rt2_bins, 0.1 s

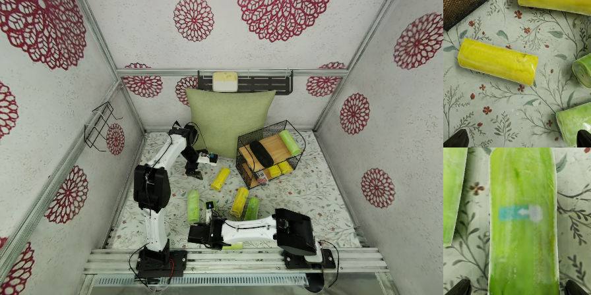R 131 98 33, 49 9 -87, 18 -98 0, 79. L 359 145 142, -11 -42 -90, -97 24 1, 92. Camera -115 61 898, 63 -1 -78, -1 -100 0

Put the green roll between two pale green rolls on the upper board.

0 128 128 128 128 128 128 42 128 128 128 128 128 128 2
